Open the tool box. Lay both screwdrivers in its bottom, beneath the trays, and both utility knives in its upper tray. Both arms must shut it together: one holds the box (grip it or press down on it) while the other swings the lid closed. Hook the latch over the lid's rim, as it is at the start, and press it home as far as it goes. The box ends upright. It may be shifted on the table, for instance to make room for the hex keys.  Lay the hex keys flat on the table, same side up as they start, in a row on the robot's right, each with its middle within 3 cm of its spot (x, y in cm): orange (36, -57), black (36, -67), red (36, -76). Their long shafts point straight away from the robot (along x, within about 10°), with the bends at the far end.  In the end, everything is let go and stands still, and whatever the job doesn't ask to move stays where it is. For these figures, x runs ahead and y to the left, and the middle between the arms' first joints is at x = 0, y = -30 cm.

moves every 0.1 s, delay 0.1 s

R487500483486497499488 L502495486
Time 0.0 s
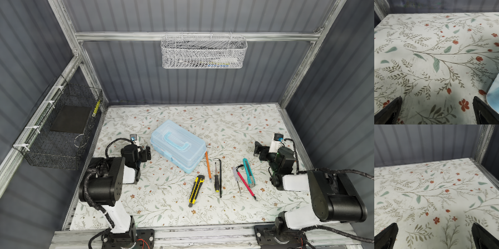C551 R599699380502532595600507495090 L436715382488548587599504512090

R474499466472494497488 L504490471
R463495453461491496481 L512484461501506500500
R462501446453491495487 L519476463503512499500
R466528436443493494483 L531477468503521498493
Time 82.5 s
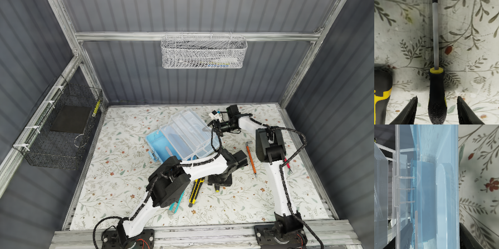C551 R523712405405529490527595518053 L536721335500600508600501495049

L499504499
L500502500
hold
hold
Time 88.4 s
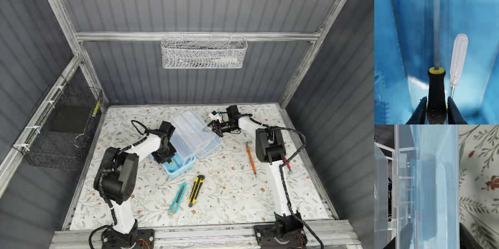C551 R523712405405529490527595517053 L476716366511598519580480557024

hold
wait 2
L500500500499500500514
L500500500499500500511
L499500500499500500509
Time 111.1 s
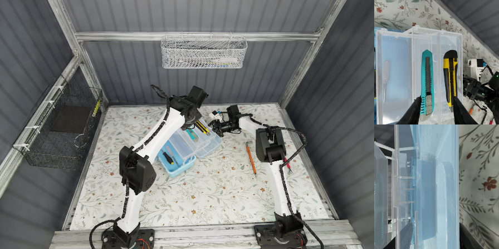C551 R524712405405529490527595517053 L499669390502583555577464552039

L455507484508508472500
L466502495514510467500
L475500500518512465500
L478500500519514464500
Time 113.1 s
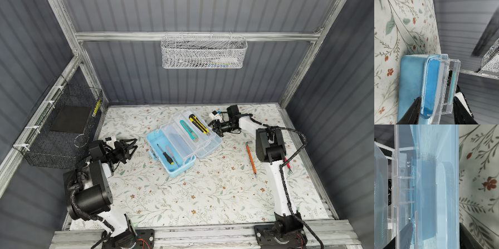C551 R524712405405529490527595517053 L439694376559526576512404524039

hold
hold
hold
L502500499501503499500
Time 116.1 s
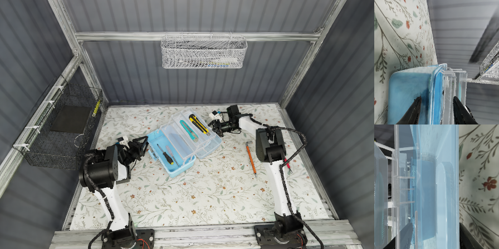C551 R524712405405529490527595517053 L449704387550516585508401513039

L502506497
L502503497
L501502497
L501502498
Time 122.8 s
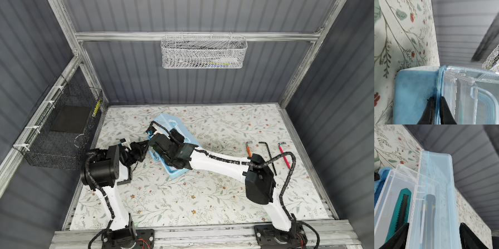C551 R479676374488544589562433541059 L451706386552517584508401515006

R479538476503498491506 L497498501
R487537478502501494500 L497498501
R498535485504505495500 L498498501
R504534489502507499500 L498498501
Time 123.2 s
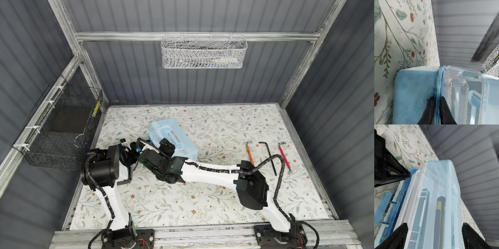C551 R470682364483543589551427545066 L451706386552517584508401515006

R507536491500508502500 L498498501
R507532492496509508500 L498498501
R504529489494508512500 L498498501
R502526489492508515504 L498498501
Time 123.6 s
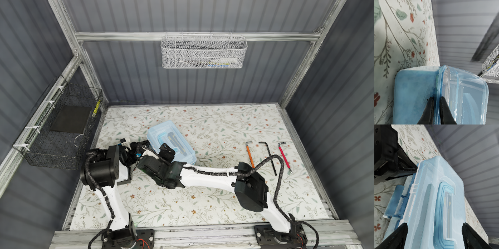C551 R470686360483544588554429546066 L451706386552517584508401515006

R502525490490507515500 L498498501
R503519494492506512500 L498499501
R505514497495506508500 L498499501
R506511499498506505500 L498498501
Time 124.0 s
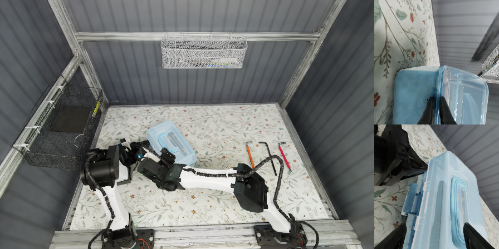C551 R469691357479550584562440551069 L451706386552517584508401515006

R507508501499506503500 L498499501
R507507501500506502500 L498499501
R507507501500506502500
R507506502501505501500
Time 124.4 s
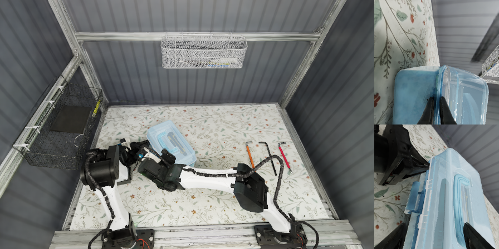C551 R469692357479551583564443551069 L451706386551517584508401515006

R506505502501504500500
R505504502502503499500 L501498499
R503501502 L502498499
R502501502 L502498499
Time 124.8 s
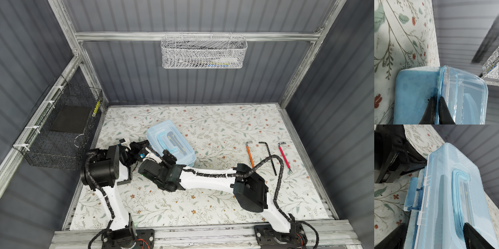C551 R470693357481551584566443549069 L450706386550517585508401515004

L502498499
L502498499
R499502500 L501498499
R498502500 L501498499
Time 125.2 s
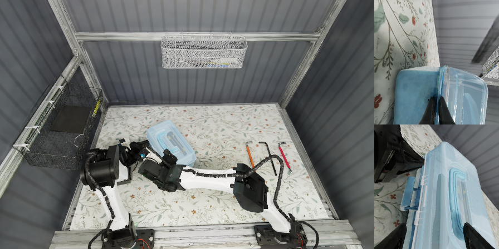C551 R471692357482550585567443548069 L450706386550517585508401515004

R498502500 L501498499
R499502500 L501498499
R499502500 L501498499
R499502500 L501498499
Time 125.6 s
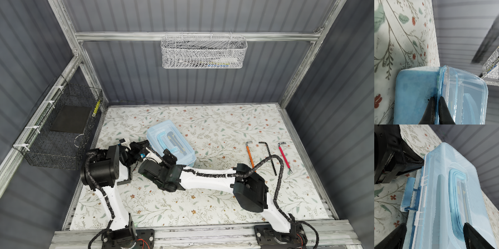C551 R471692357482549585567443547069 L450706386550517585508401515004

R499503500 L501498499
R500502499
R500502499
R499502499
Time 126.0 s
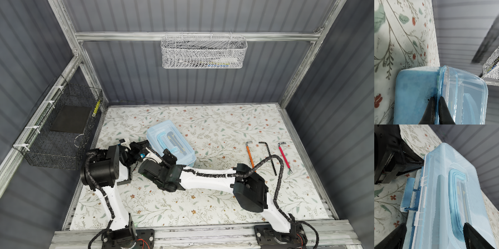C551 R471692357482549585567443548069 L450706386550517585508401515004

R500502500
R500502500 L501498500
R500486500 L497495493500501500514
R500470500 L492492486500501500510
R502455500498500501500 L488488475501501500515
R504443501497500504500 L490480469504503502507
R516453500490502508500 L496480467510509509515
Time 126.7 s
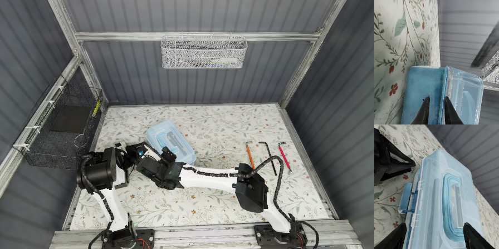C551 R470686358482550585566442548069 L445707381546519587504402519019

R527462501483503513500 L500483468516513515511
R535471500477503519494 L506490474521518523511
R539474503475504523494 L512492478526520527506
R540482502473505524494 L515490484530522531508
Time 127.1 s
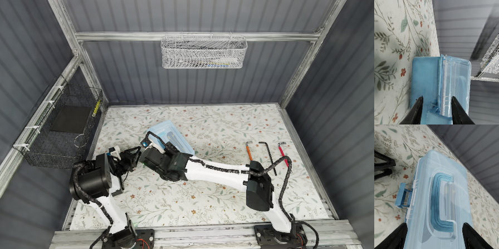C551 R476679358480559578571455553065 L442704372550517585514402511035

R535490498473504524500 L516492485532522532505
R528502495474502523500 L515496486531522532507
R524510493475501521500 L514498486531521532505
R512515493482500517500 L513498487532521532508
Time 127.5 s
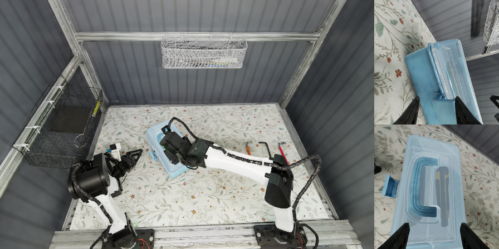C551 R489680361473572564581481556061 L444703368560512579538409485045

R501516494489500515500 L513500488531521532505
R494513494495499512500 L513502489530521531507
R492508496498499511500 L512501490529521531505
R494510496498499508500 L511499489530521531507
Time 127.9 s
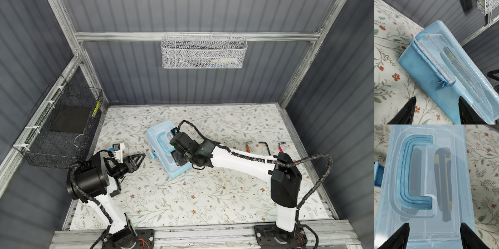C551 R493688361468576557583494555061 L446704364569512571557429457054

R497516496497498505500 L511497488531521530505
R500515494496498502500 L512500486530521529507
R502515493495498499500 L512503484528521528505
R505515492494498498500 L513502483527521527507
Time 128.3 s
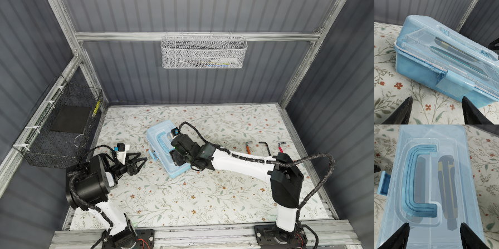C551 R490688362463571559584499554061 L448705362575518563565462434063

R505514492493498497500 L513500482527521526505
R505514492493498497500 L512499484521517518500
R506514491493498497500 L511497487514512510500
R506514492494498496500 L509495491508508505500
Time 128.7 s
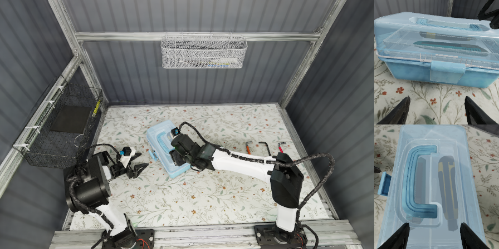C551 R490688362462571559584499554061 L449707359579525556559492420069

R505513491494498496500 L507493495506506502500
R505512492495498496500 L505491498505505501500
R506512493496498496500 L504490500505504501500
R506512493496498496500 L504491500505504500500
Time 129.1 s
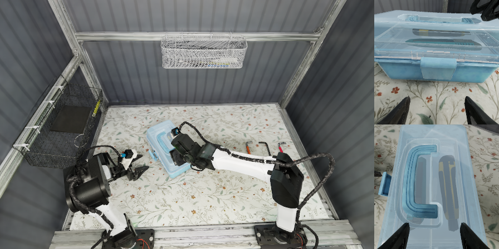C551 R490688362462571559584501554061 L450708358580526553556496417069

R506512493496498496500 L504493499503503499500
R506512493496498496500 L503495499502502498500
R506512493496498496500 L503496499
R506512493496498496500 L502497499
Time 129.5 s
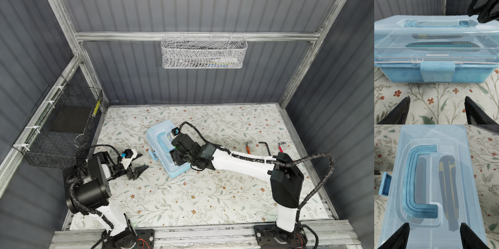C551 R490688362461571558584501554061 L450706358581525553555499416069

R506512493496498496500 L502498500
R506512493496498495500
R506512493496498495500
R506512493496499495500
